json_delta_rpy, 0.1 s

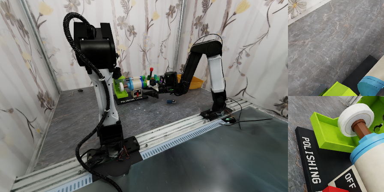R 299 29 87, 55 81 -20, 72 -34 61, 33. L 417 165 182, 62 -62 -49, -71 -70 -1, 22. Camera -328 326 430, 80 -37 -48, -42 -91 0

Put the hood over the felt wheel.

{"right": {"grip": 0.36}, "left": {"position": {"x": 1.3, "y": 0.0, "z": -0.2}, "grip": 0.00}}
